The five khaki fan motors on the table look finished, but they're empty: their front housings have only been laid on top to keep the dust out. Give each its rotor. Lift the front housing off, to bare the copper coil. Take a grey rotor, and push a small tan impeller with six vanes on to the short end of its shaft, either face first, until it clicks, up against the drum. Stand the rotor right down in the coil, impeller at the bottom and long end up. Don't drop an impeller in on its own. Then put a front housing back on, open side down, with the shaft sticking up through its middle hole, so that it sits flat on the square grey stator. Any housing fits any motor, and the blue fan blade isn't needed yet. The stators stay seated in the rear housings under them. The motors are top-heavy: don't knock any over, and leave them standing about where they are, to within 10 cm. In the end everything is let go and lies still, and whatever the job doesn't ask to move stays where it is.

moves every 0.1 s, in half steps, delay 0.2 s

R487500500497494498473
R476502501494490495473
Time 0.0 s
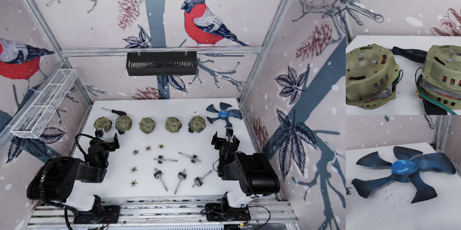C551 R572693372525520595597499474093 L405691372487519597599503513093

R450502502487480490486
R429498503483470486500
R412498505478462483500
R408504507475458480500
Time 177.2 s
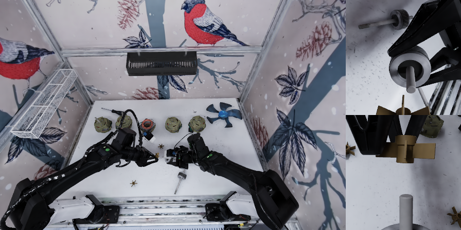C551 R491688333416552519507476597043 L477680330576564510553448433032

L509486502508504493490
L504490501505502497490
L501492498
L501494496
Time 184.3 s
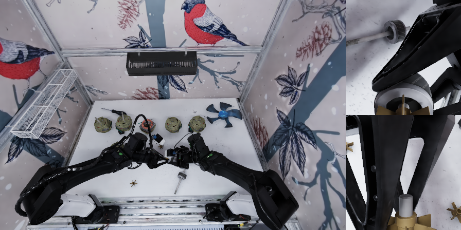C551 R492689334417553520508477597043 L488687331578561512550449430033

R507510501497504495490 L490494500
R508510499497504495490 L490494500
R508510499497504495490 L491494498
R507510501497504495490 L492496497
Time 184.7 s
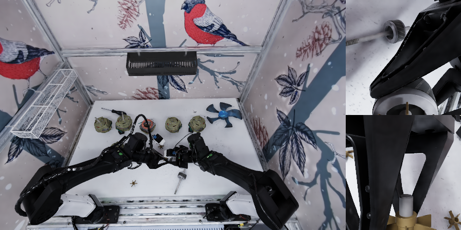C551 R490687334415550519506474596043 L488687331578561512550449430042

R507510501497504495490 L494494498
R506510499499502492490 L487486500
R506510499501500488490 L479480501
R503508500508496481490 L464468500
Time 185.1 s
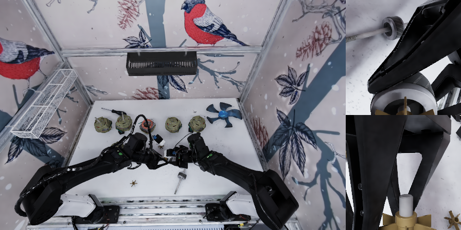C551 R490687334416550519506474596043 L487687330578561511549449429042

R500504503517494475490 L451460497
R498502503523490467490 L450450499502512504500
R499508504527488460490 L455440502503522505500
R503514505529486454490 L464432510509538507500
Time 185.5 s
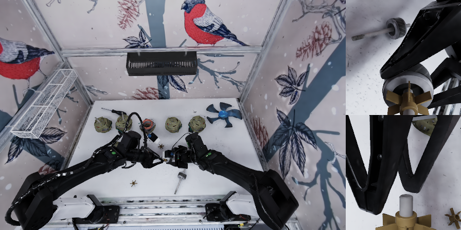C551 R490688333419556519502471596043 L481683331578561512550450429042

R506522505528486451490 L468434508511548509500
R511530506528486448490 L469444504509556512500
R512532504529486447490 L466450498507560513500
R513528506529486447490 L463450491506560512489
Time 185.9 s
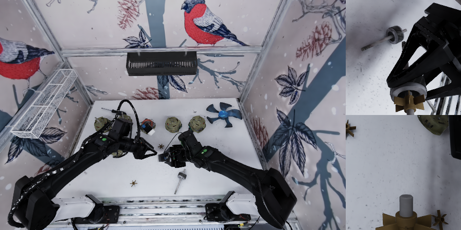C551 R487686333428566521488457589043 L475670336578562506540457419042

R514524508531488445490 L461448487506560512489
R515522510532488446490 L471460482501552511494
R515522510532488446490 L478472480498544509500
R519522512533488445490 L493492474492532507500
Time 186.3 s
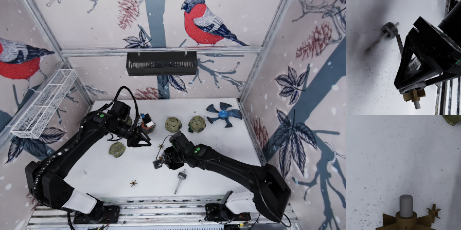C551 R486687332441576526469449580043 L471659341574567492520467408032

R519522515533488445490 L503502477489520504500
R520518516533488445490 L511508486490510503500
R520516516535488443490 L517506495492506501500
R520514516535488443490 L522504502493504499500
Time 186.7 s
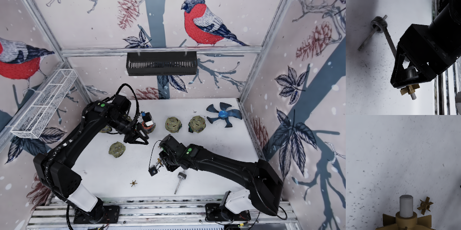C551 R485688332455583534451446569043 L469657340570569483508469405032

R522514515535488443490 L525506504493502499500
R523514516536490442490 L523506506493502499500
R525512517536490442490 L524506509493500499500
R526510518539488441490 L526504513493498499500
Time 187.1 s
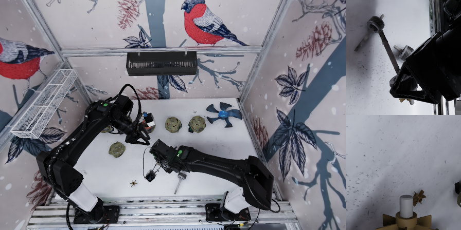C551 R483688332469585543434448555043 L471658340569570481505469405032

R528508519539488441490 L527504511493498499500
R528504519539488441490 L529504512494498501500
R528502519540488440490 L527504514494498501500
R528500519540488440490 L527506514494498501500
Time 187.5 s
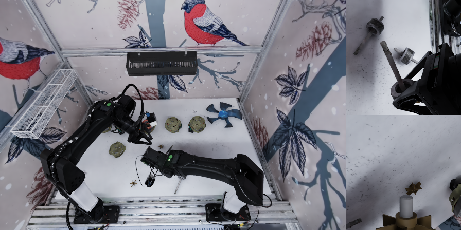C551 R482690332482583553420456541043 L473658341569569480505468405032

R528500519541488438490 L526508513494496501500
R529498521539490444490 L529514508494496501500
R532496520533494452490 L529518505494496501500
R532494520528496458490 L528524504493496502500
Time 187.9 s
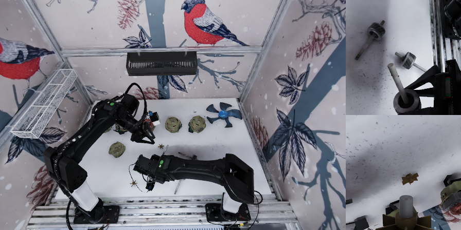C551 R481690332492577564410468528043 L476658342569569480504469405032

R531492519525498461490 L524528501490496503500
R529494518523498465490 L522528502492496504500
R529496515520498468490 L520528500492496504500
R530496514519500469490 L520528500492498504500
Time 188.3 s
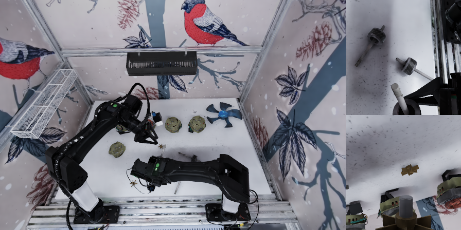C551 R481690332497572569406475523043 L480659342570568481504469405032

R530498514518500471490 L517526501492496504500
R530498514517502472490 L513522503492496504500
R530498514515502474490 L509522502492496504500
R530498514514502476490 L506518502493498505500
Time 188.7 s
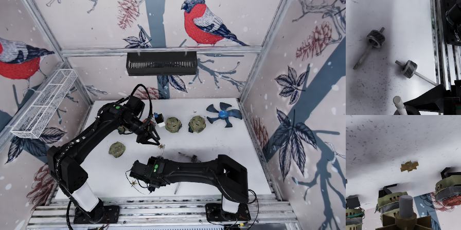C551 R481690333499570572405477520043 L482661342570568480504469405032

R526498513513502477490 L506518502493498505500
R520496510511502483490 L504516501493498505500
R512494507507502491490 L504516501493498505500
R506492505505500497490 L504514501493498505500
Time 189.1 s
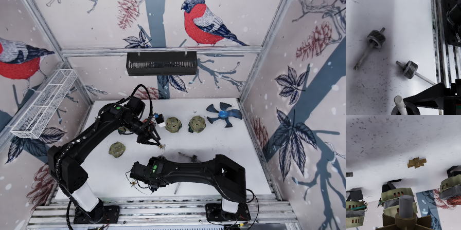C551 R483690334504567574403485520043 L482662342571568480504469405032

R503494502 L503510502495498503500
L502506501
hold
hold
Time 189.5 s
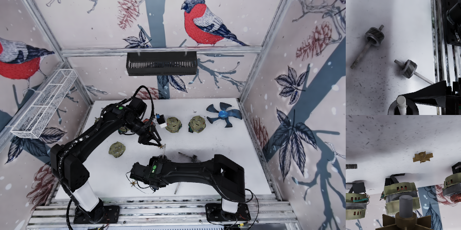C551 R485690334507565576403488520043 L483664342570569479505466406032

hold
L508508496
L517516495
L521524493498500499500
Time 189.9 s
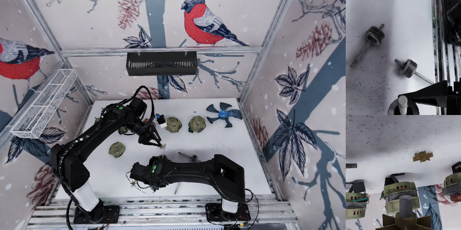C551 R485690334507565576403488520043 L483664342569569479506465406032

L517520495
L513516500
L513512500
L513512500
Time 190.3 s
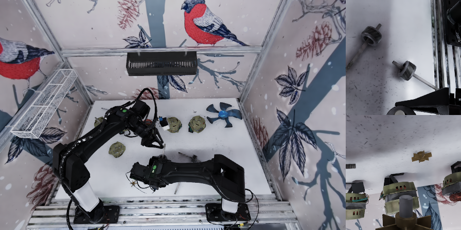C551 R484690335507565576403487520043 L485667341569569478505464407032

L514512498
L514514498
L511514499
L507510501
